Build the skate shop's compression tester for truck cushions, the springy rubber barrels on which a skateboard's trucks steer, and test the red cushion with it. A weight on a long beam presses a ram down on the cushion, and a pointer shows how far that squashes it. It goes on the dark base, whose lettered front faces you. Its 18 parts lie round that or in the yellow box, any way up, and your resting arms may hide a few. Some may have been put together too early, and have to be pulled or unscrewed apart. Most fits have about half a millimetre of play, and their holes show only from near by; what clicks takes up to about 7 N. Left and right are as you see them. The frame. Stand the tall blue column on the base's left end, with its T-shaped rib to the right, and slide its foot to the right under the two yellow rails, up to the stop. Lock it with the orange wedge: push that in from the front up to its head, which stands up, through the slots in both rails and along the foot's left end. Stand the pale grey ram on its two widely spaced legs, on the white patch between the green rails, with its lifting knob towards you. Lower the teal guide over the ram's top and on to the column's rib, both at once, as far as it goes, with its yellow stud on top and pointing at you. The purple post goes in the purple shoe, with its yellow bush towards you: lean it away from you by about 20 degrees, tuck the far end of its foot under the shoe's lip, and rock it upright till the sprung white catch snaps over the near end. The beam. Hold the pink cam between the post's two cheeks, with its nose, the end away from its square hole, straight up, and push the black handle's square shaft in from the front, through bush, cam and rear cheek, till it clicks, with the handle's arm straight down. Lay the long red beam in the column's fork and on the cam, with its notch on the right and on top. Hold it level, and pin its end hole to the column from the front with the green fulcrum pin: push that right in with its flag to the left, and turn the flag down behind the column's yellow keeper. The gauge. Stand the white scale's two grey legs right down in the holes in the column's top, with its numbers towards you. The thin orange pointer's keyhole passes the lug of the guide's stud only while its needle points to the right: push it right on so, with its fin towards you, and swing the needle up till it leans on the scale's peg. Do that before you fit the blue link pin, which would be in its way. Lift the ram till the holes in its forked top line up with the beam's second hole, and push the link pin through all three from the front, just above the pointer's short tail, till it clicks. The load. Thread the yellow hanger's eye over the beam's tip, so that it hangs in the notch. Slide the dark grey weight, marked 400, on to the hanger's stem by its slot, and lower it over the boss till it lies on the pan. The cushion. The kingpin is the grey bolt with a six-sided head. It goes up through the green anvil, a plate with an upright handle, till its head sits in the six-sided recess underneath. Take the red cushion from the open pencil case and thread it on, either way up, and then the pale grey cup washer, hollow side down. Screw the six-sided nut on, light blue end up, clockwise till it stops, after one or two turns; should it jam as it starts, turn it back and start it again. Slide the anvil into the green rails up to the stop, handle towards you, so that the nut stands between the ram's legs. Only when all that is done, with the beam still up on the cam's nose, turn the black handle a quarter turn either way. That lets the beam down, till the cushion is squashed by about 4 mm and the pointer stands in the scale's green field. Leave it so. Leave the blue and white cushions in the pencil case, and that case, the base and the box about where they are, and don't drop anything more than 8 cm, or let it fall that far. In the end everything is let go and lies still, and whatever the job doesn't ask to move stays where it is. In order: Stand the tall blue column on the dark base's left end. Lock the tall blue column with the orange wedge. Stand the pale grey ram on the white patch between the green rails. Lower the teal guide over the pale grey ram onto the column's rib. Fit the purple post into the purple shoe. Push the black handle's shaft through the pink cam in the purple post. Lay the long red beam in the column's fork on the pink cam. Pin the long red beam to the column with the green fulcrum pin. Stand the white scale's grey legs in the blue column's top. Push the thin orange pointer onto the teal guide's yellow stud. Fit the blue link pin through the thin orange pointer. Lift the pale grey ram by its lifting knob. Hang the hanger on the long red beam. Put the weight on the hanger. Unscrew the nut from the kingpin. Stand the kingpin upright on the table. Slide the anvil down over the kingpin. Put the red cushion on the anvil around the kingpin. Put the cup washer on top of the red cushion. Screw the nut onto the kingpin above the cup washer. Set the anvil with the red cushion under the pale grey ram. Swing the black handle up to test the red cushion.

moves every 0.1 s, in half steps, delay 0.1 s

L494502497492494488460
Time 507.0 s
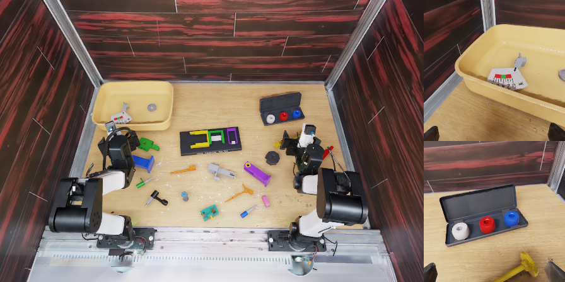C562 R582721376507524597599508491095 L402719378458532585591507542095

L490506493481488477460
L488502492474482466477
L485498492475478461500
L485510484469476458500
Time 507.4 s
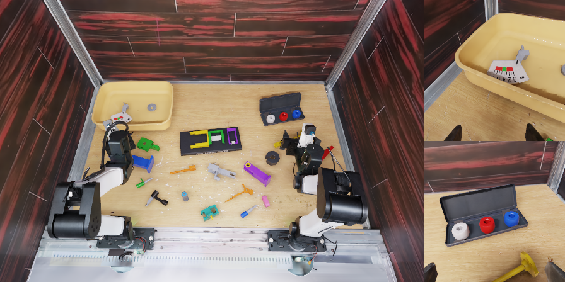C562 R582721376507524597599508491095 L401719378458542580589502545056

L487526474462478456500
L487528471461478457500
L490526471462478456500
L491528470461478455500
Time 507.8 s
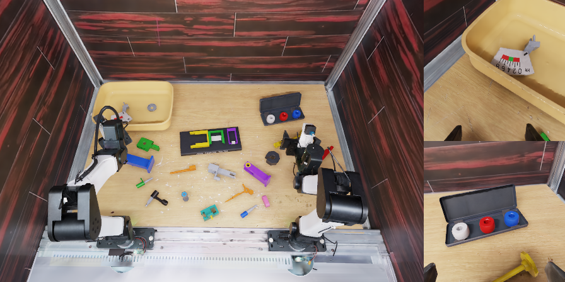C562 R582721376507524597599508491095 L399719377460559570584493554055

L493530469459478456500
L493528469459478456500
L496524469459478456500
L497522467461478455500
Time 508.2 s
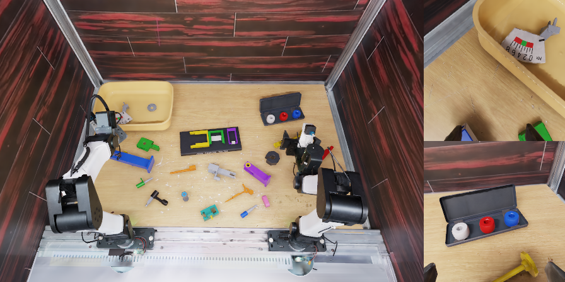C562 R582721376507524597599508491095 L397722376469579553575486565055

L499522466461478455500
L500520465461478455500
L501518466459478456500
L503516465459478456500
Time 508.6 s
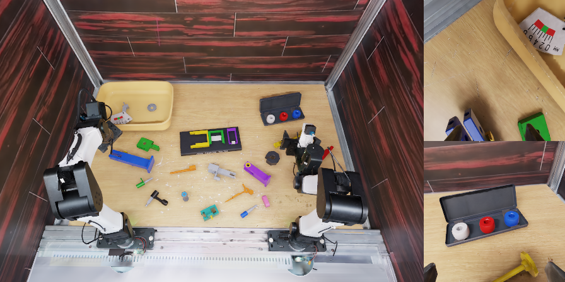C562 R582721376507524597599508491095 L395723374480590538566483574055

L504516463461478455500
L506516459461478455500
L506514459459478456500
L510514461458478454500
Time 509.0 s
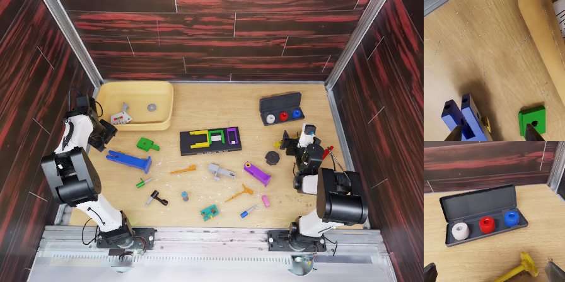C562 R582721376507524597599508491095 L394726372498598520553484584055

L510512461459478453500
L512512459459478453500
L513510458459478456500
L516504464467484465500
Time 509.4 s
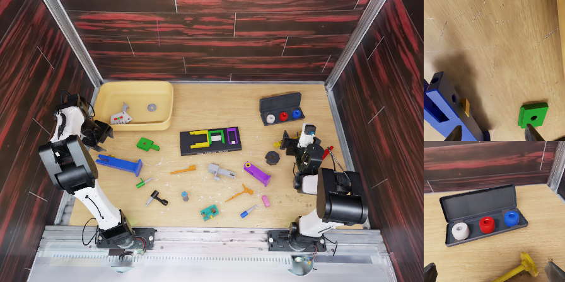C562 R582721376507524597599508491095 L392729371516599505541489590055

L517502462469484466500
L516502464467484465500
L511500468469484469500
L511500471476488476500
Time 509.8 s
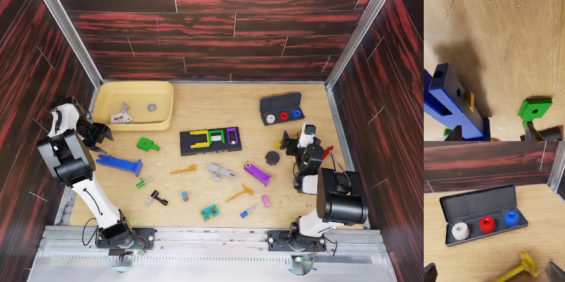C562 R582721376507524597599508491095 L392731369530595496534493594055

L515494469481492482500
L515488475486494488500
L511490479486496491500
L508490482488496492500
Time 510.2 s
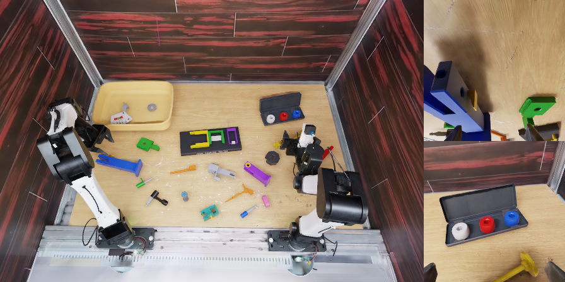C562 R582721376507524597599508491095 L393731368536593492532496595055

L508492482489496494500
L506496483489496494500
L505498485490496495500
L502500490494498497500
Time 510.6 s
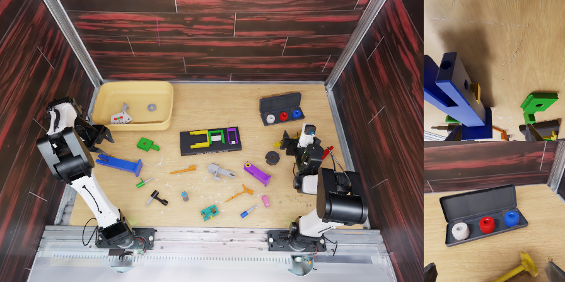C562 R582721376507524597599508491095 L394730367537592490531498595055

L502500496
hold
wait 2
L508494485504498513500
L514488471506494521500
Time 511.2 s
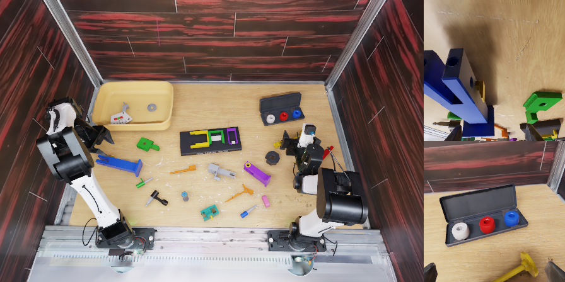C562 R582721376507524597599508491095 L394730365539591488529500596055

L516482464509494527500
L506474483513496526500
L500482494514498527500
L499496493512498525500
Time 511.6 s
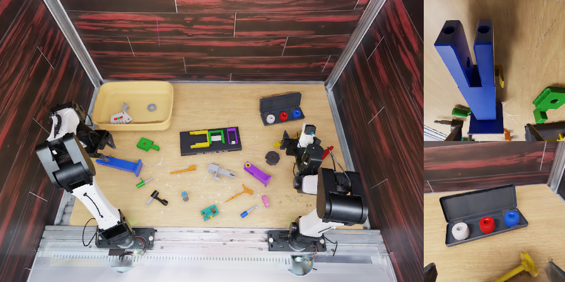C562 R582721376507524597599508491095 L397728359533594490526501597055

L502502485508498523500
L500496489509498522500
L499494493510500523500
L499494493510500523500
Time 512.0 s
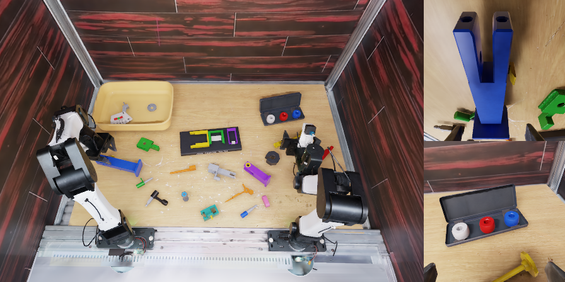C562 R582721376507524597599508491095 L399729356527596491524502597055

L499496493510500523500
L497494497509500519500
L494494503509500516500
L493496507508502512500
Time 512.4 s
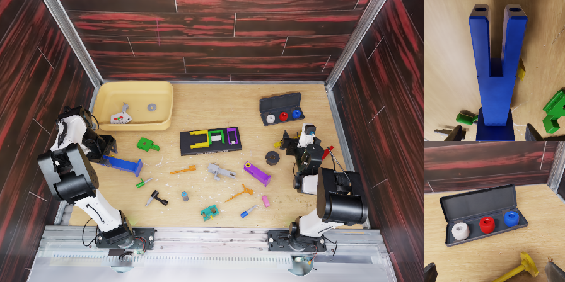C562 R582721376507524597599508491095 L400729354520598493523502597055

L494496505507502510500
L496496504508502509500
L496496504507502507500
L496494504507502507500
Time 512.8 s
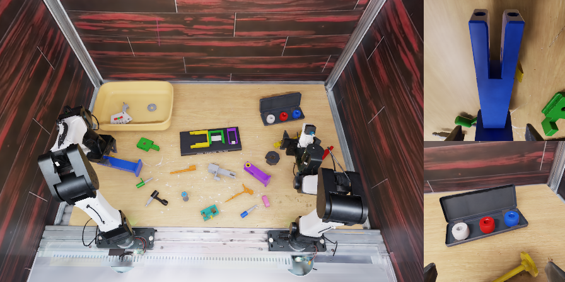C562 R582721376507524597599508491095 L399729354519598494522502597055

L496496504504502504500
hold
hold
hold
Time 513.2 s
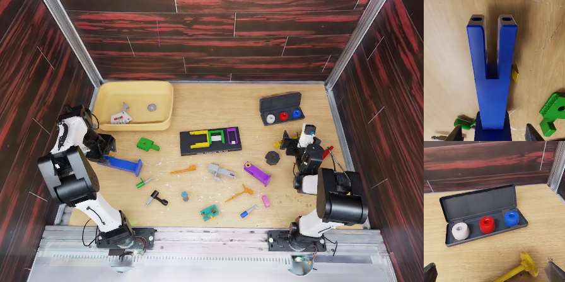C562 R582721376507524597599508491095 L399728355516599497523500597055

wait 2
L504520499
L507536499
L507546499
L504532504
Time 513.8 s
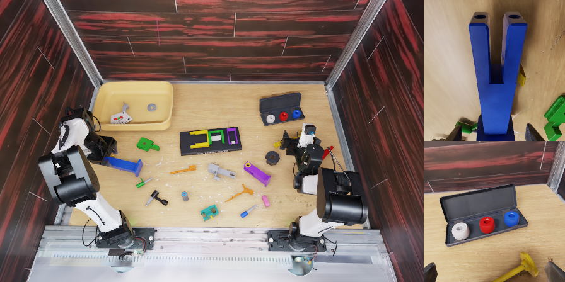C562 R582721376507524597599508491095 L399730354516599496523500597055

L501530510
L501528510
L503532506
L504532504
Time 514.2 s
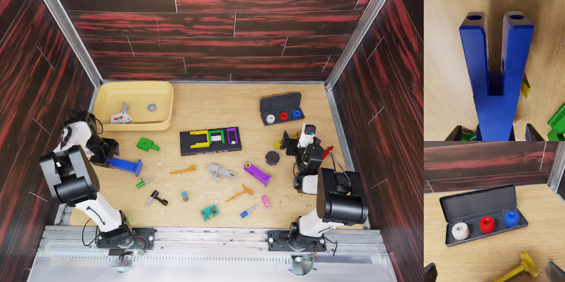C562 R582721376507524597599508491095 L400735354515599497524499597055

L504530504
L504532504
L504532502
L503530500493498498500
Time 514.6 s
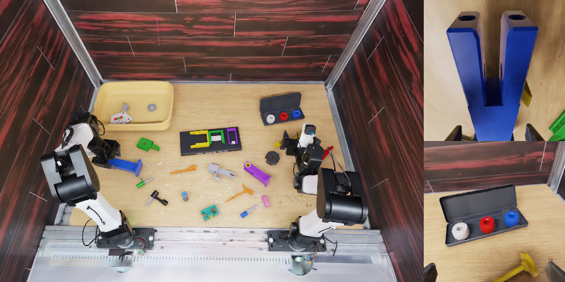C562 R582721376507524597599508491095 L400737354515599498524498597055

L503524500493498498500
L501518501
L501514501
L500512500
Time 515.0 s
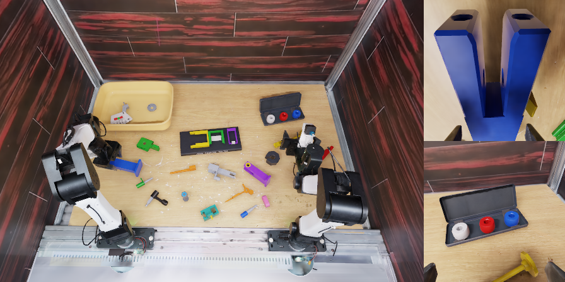C562 R582721376507524597599508491095 L401739354515599497524499597055

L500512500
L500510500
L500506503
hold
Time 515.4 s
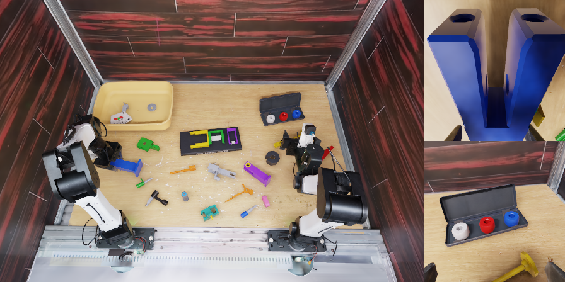C562 R582721376507524597599508491095 L401741354516599495523501597055

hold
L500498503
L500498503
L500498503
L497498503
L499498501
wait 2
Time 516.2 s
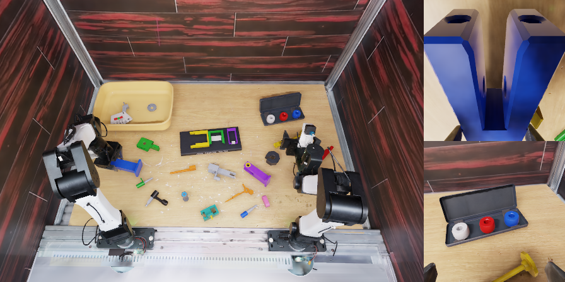C562 R582721376507524597599508491095 L401741354516599495523501597055

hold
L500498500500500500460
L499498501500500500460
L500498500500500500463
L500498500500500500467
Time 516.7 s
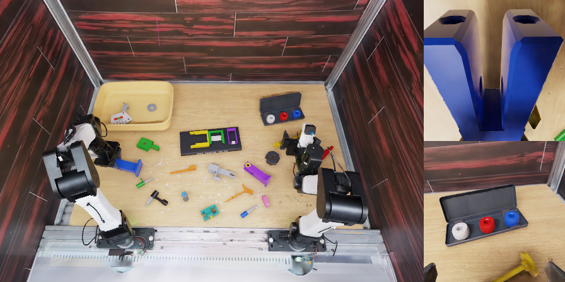C562 R582721376507524597599508491095 L401741354516599495523501597034

L500498500500500500467
L500498500500500500467
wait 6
L501474499
L501448499
L507432502506506497490
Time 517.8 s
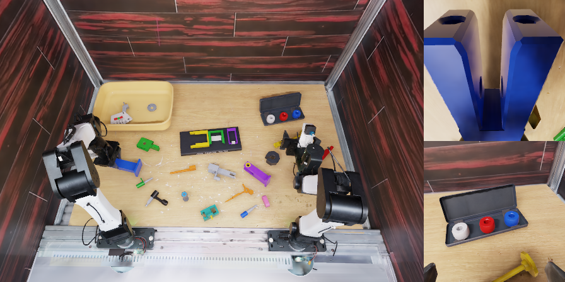C562 R582721376507524597599508491095 L401740355515599495523501597034

L514428498511512498490
L530438497520522498490
L540448502527532497490
L546458509533540494490
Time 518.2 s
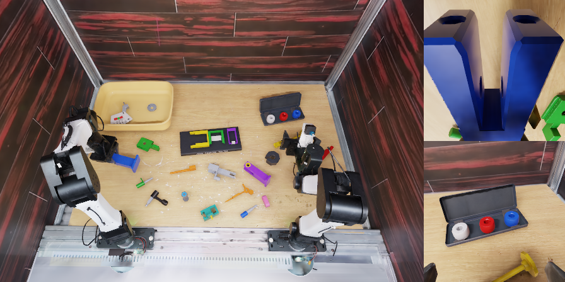C562 R582721376507524597599508491095 L401731356514599500528496596034

L551468511536544492490
L550474516539544492490
L550472522541546492490
L551470526544546492490
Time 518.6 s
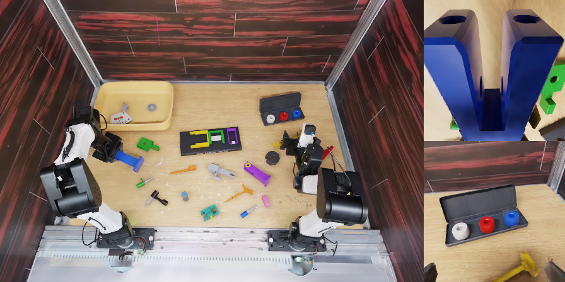C562 R582721376507524597599508491095 L407726356516598509543485589034

L550468530546546493490
L551470532546546493490
L551470532547548492490
L552470533549548491490
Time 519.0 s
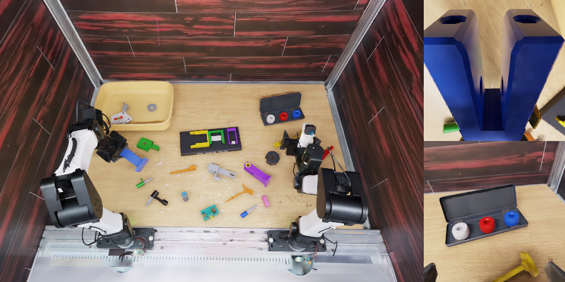C562 R582721376507524597599508491095 L414722359522595523561468573034

L552468533550548492490
L554466535553548492490
L555464536553548492490
L555464539554548491490
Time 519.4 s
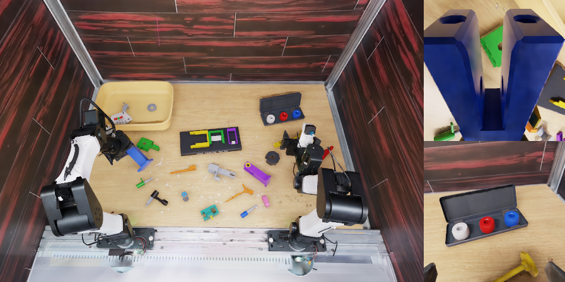C562 R582721376507524597599508491095 L419720361530590533573456553034

L555462539554550491490
L544466533544538492490
L543464531543536493490
L540466529543534493490
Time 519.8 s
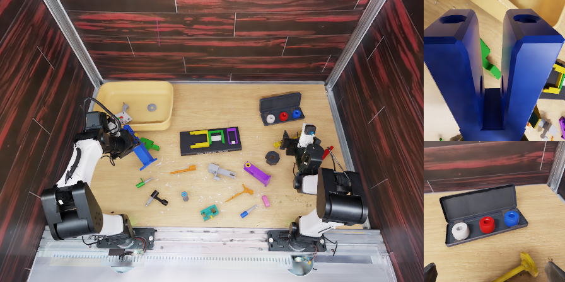C562 R582721376507524597599508491095 L425719363538583540579448532034

L541466527543534493490
L533468524537528493490
L532468523536526492490
L532468523536526492490
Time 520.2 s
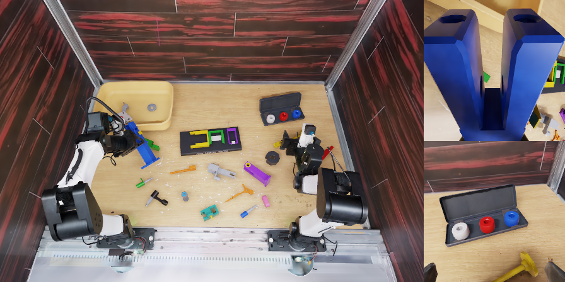C562 R582721376507524597599508491095 L428718365544579543582445518034

L533468521536526492490
L536466521537526493490
L533466521536526494490
L528468518531520493490
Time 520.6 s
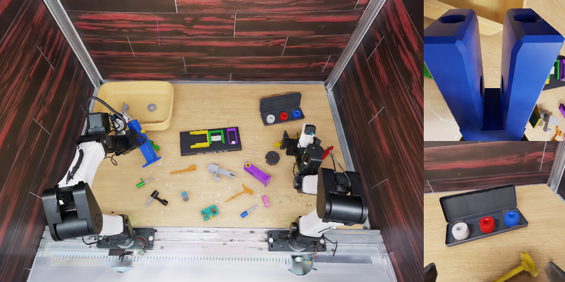C562 R582721376507524597599508491095 L430717366547576545582443509034

L522470515527516494490
L519472515524512494490
L518472513521512494490
L516472512521512494490
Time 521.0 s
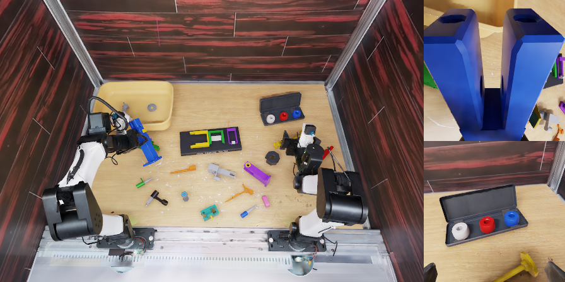C562 R582721376507524597599508491095 L431717367549574546582443503034

L515474511519510494490
L509480510514506495490
L505488509509502498490
L503496506
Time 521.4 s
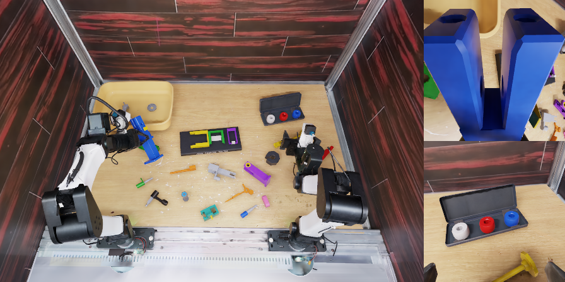C562 R582721376507524597599508491095 L433714368554569549580441495034

hold
hold
hold
L510498505510510499490
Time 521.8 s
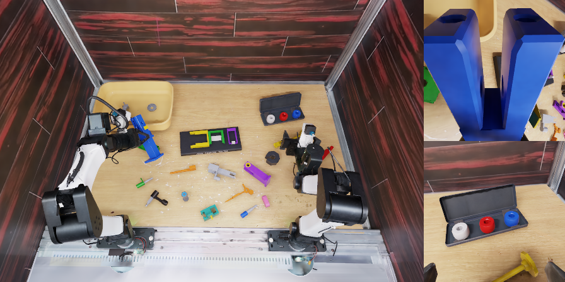C562 R582721376507524597599508491095 L434713369554568550580441493034

L524494511520522498490
L535490514531534498490
L542488519536540497490
L543492520537542499490
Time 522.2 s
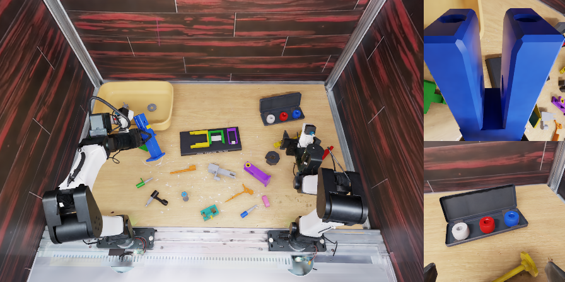C562 R582721376507524597599508491095 L437712370560562551579441480034

L543498520537542499490
L545500519538542497490
L545498519538542497490
L545498519540544496490
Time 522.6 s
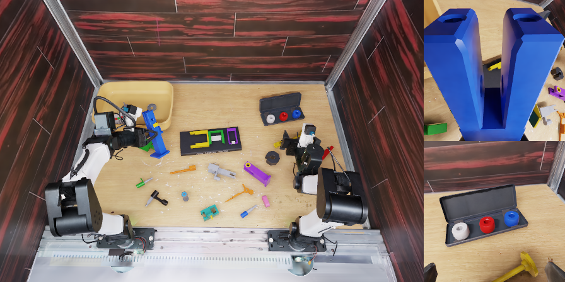C562 R582721376507524597599508491095 L442711372569554549573446458034

L545496519540544496490
L543494520541544497490
L544490522543544496490
L544484524545544496490
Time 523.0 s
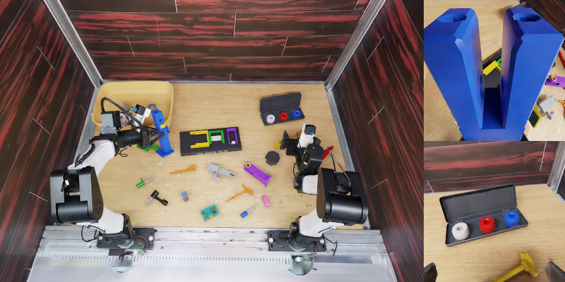C562 R582721376507524597599508491095 L450712374580544540559455433034

L543482526547544495490
L541484524547544495490
L543488523544544495490
L543490520544544495490
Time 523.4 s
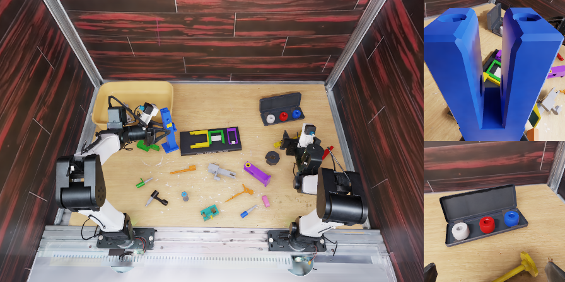C562 R582721376507524597599508491095 L456712377588536531542469415034

L543494517541544495490
L542498513538544495490
L542504510536544494490
L534514504527536494490
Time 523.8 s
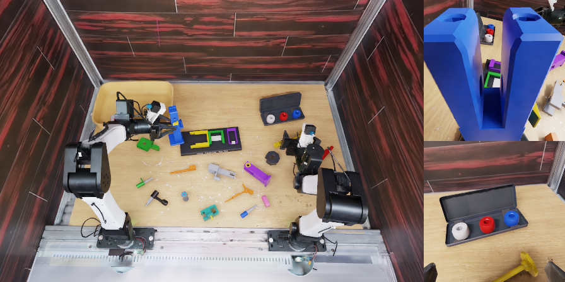C562 R582721376507524597599508491095 L462711380593530520525487404034

L526522498519528494490
L514528492507518496490
L507528493502510496490
L504524496497506497490
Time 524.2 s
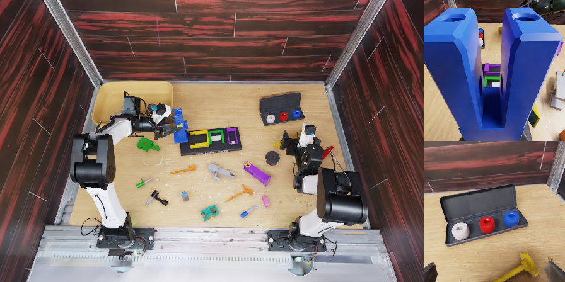C562 R582721376507524597599508491095 L466713381596528511511501401034

L503522497496504496490
L503528497493504495490
L503534494490504495490
L503536492490504495490
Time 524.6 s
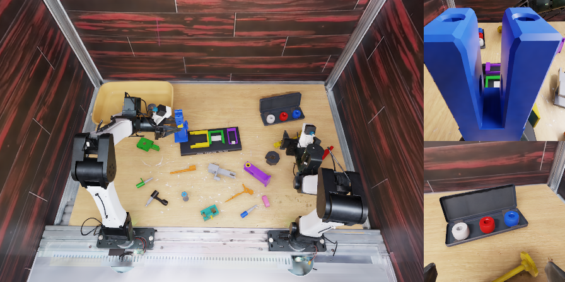C562 R582721376507524597599508491095 L467714382596527511510504401034

L503530492490504495490
L503522492492504497490
L502518493492504497490
L503516492490504495490
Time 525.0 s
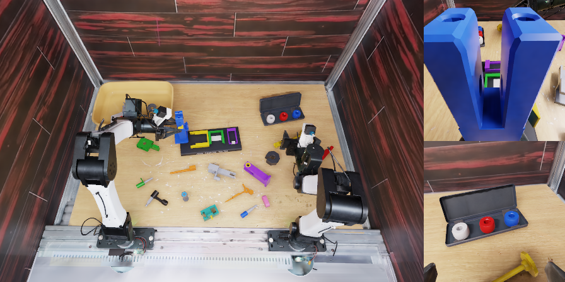C562 R582721376507524597599508491095 L467716382596527510510504401034

L503516492489504497490
L502514493490502498490
L500508494493502498490
hold
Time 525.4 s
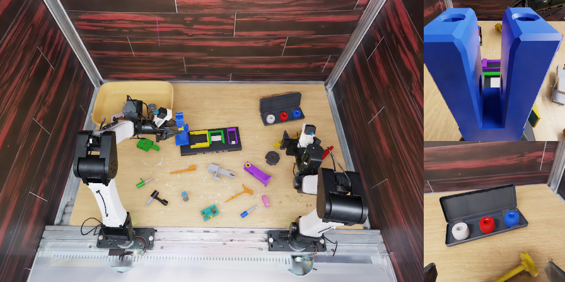C562 R582721376507524597599508491095 L467718381596527508508501400034

hold
hold
hold
L500498503
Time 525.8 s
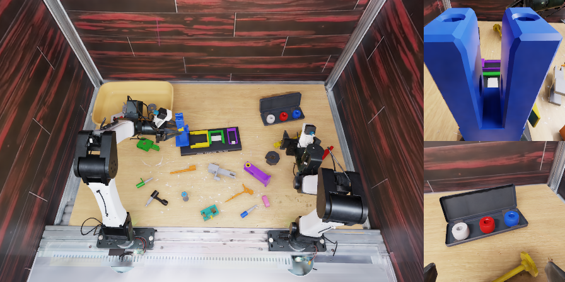C562 R582721376507524597599508491095 L467719380596526507508500400034

L501498504
L500498506
L501498504
L500498503
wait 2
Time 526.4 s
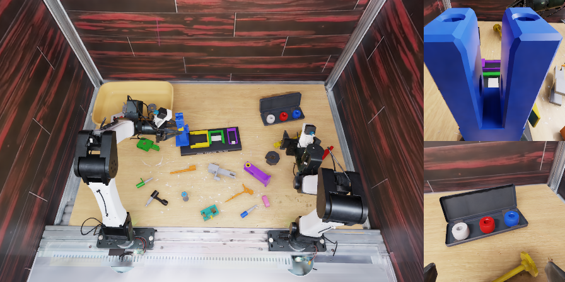C562 R582721376507524597599508491095 L467719381596526507508500400034

L501504501
L503510500499500499490
L503510500
L504516499
L507518496
L507516496
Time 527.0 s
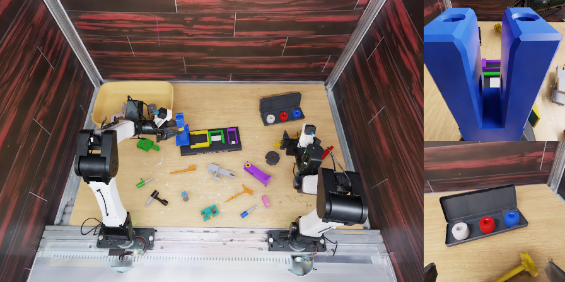C562 R582721376507524597599508491095 L467719382596526508508501400034

L505514493
L500514492
L506514492
L512514492494500500490
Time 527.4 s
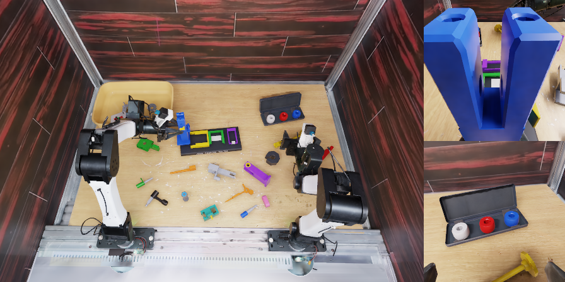C562 R582721376507524597599508491095 L468720382596525508507502400034

L516514491494500500490
L522516491
L526514490
L530514489
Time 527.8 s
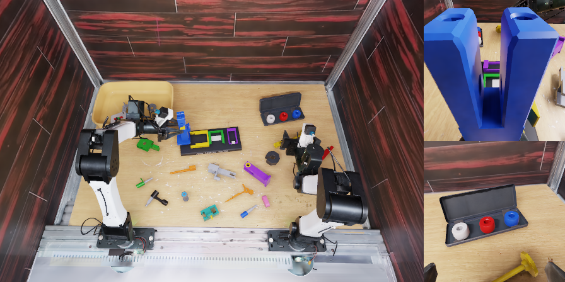C562 R582721376507524597599508491095 L468720383597525509509500400034

L536514489
L540512488
L500500500500500500490
L500500500
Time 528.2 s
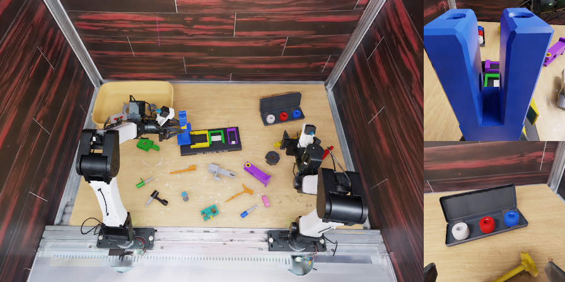C562 R582721376507524597599508491095 L469720383596525510511499401034

hold
hold
L499502496
L497502494500502497490
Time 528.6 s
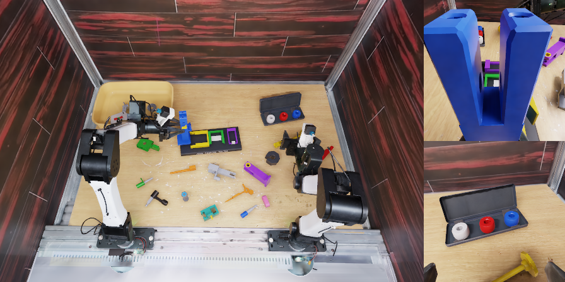C562 R582721376507524597599508491095 L469720383596525510510499401034

L493504493
L491504490499504496490
L491506487500506494490
L491506484499506493490
